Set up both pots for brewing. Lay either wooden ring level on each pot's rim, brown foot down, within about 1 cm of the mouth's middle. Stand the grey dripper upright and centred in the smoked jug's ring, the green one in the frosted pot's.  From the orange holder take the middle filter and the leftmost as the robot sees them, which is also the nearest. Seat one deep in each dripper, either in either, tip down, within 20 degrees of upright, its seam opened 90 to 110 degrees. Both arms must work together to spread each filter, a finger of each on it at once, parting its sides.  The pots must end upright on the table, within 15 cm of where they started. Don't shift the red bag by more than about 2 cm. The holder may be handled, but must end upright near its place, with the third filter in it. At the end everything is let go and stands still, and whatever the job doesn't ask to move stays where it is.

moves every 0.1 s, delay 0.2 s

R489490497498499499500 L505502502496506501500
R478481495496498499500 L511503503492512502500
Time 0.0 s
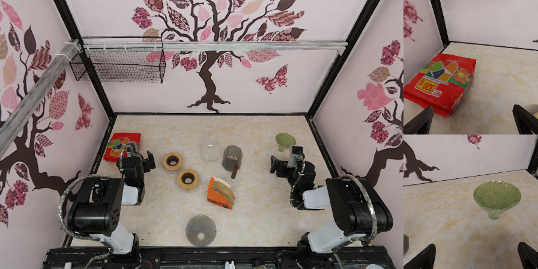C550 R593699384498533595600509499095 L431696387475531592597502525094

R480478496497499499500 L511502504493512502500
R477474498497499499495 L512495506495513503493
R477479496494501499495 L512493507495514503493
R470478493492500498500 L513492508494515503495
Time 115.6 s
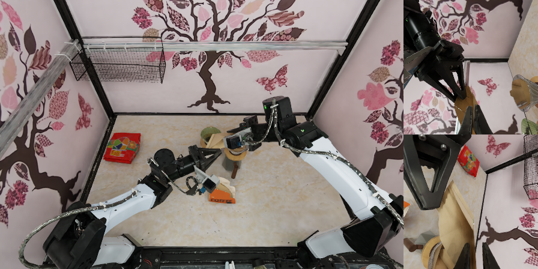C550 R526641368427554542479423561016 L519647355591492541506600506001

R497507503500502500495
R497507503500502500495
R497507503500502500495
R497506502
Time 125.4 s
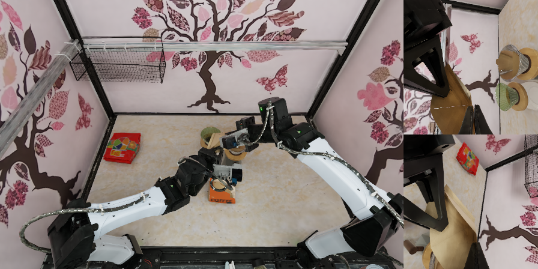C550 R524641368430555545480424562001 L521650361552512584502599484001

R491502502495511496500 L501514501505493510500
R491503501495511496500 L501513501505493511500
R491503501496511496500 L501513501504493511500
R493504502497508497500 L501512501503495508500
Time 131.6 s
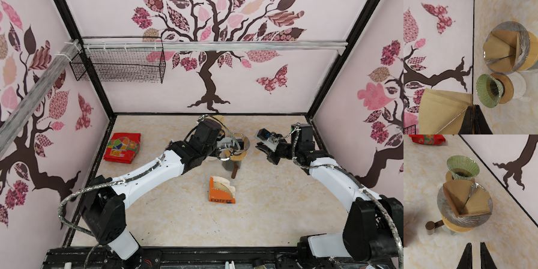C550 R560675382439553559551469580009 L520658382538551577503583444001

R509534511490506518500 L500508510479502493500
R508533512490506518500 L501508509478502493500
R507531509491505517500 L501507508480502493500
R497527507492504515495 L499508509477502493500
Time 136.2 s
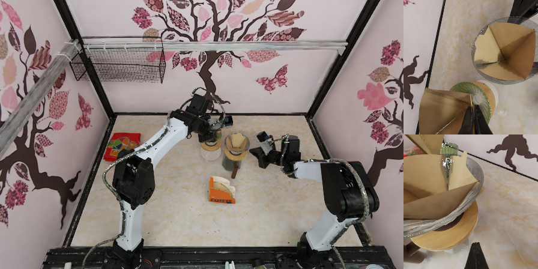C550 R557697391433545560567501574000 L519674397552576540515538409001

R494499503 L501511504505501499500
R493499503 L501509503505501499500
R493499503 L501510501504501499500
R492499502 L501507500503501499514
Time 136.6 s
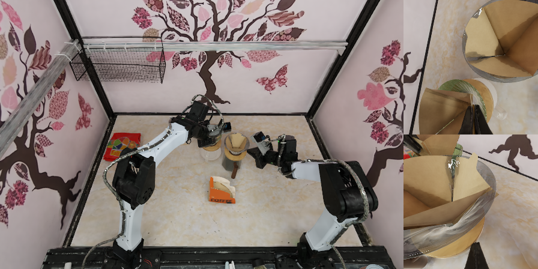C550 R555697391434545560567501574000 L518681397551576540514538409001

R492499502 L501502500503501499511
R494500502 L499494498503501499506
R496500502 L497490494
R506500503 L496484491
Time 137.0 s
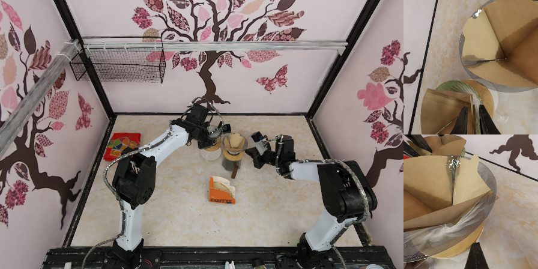C550 R552697391434545560567500574000 L518683398552575540514539409012

R514500504 L495478487
R524498502 L485470483
R530497498 L476463481
R532495493 L464466482502501500508
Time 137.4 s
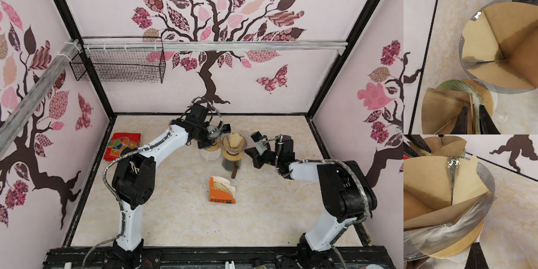C550 R553696391434545561568500573000 L518682397552576540514539409012

R529492488501497502500 L457475482501502500508
R526490484501496502500 L456486481500503501505
R524493482500496502500 L457492481499504501507
R520498481498496501500 L463492481499504500507
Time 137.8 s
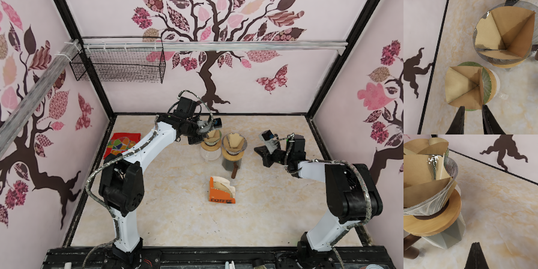C550 R564694392436544563570500571000 L507672396552574544516542411019

R516500482497496501500 L469490481500505500500
R513502483497495502500 L475490482500505500500
R508502486497496502500 L486492483500505500500
R503502488498496502500 L489495484499504499505
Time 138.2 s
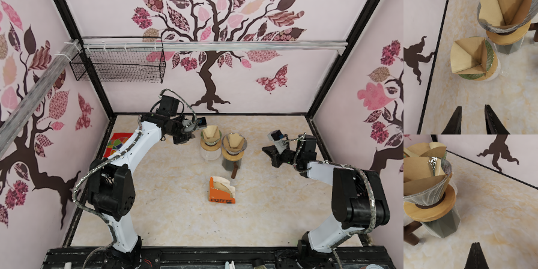C550 R571692390436543563570499572000 L493670395551574544517541410025

R499500490499497502500 L491495484499504499505
R499499492499497502500 L489495485500504499500
R499499493499498502500 L490494485500503499500
R499500493499498502500 L492494485500503499500
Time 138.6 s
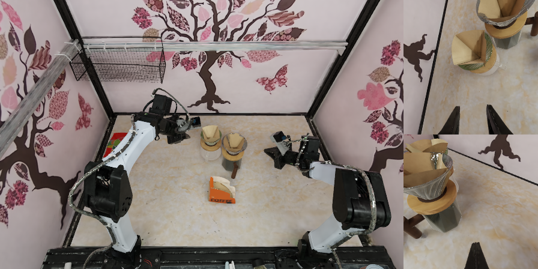C550 R573692388435544562569500573000 L489669394551575543516541410030

R500500494 L493495485500503499500
R501501495 L493496486500503500500
R500503497 L493496486499503500500
R500503498 L496496487499503499500
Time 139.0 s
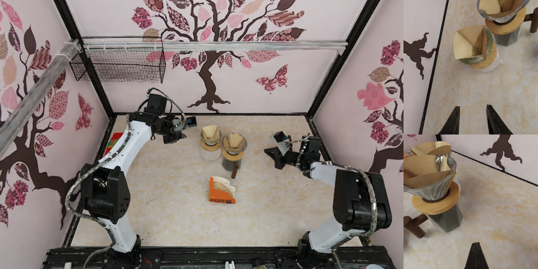C550 R573691387434543561568500574000 L485668393551574543516541410030

R500502499 L499496487500503499500
L501495488501503499500
L502495489501503499500
L502495489
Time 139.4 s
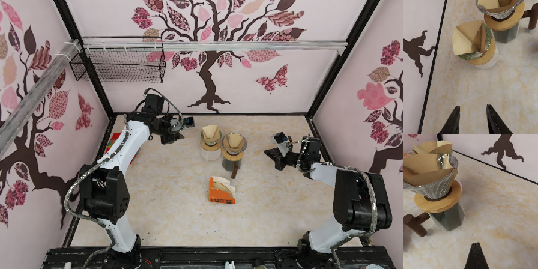C550 R572692386433543560567501574000 L483668393551575542515541410030

L502496489
L501496490
L501498493
L501501497
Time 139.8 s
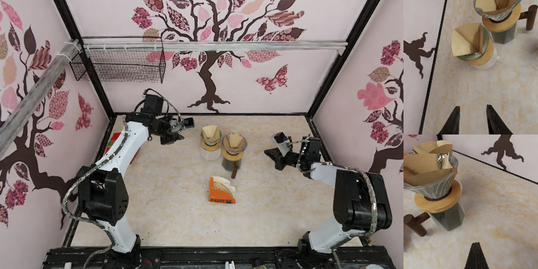C550 R572692386433543560567501574000 L484667391552574542514541410030

L501503499
L500503500
L500502500
L500502500
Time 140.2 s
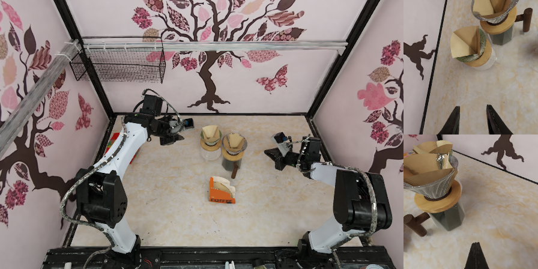C550 R573692386433543560567501574000 L484666390553574542513542410030

L500502500
L500502501
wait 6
R500500500500500500530
R500501500500500500530
R500501500500500500518
hold
hold
hold
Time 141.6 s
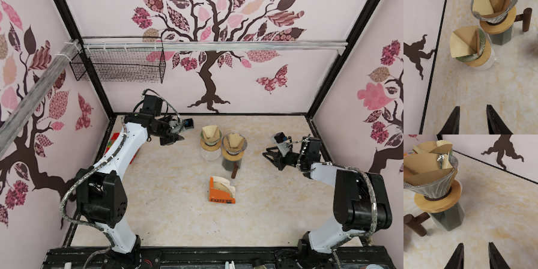C550 R573692386433543560567501574030 L484666389553574542513541410030

hold
hold
hold
hold
hold
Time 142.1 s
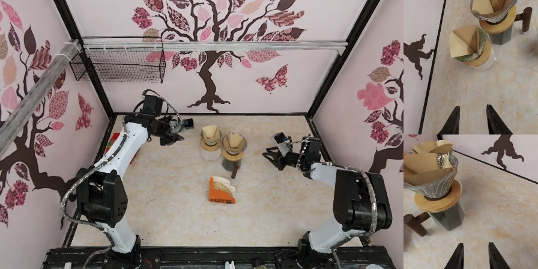C550 R573692386433543560567502574030 L484667390553574541513541410030

hold
hold
hold
hold
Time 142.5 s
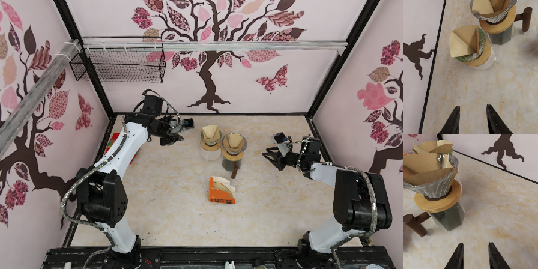C550 R573692386433543560567502574030 L484667390553574541513541410030

hold
hold
hold
hold
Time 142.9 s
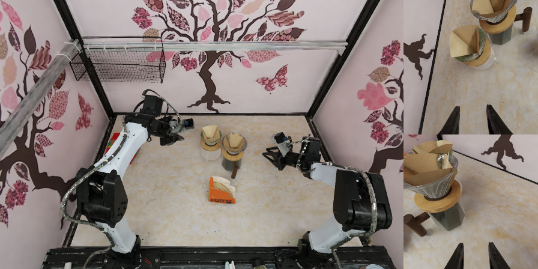C550 R573692386433543560567501574030 L484667390553574541513541410030

hold
hold
hold
hold
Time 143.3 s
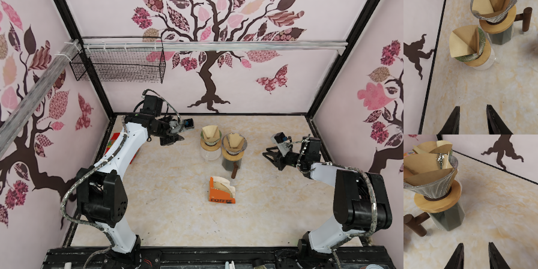C550 R573692386433543560567501574030 L484667390553574541513541410030

done
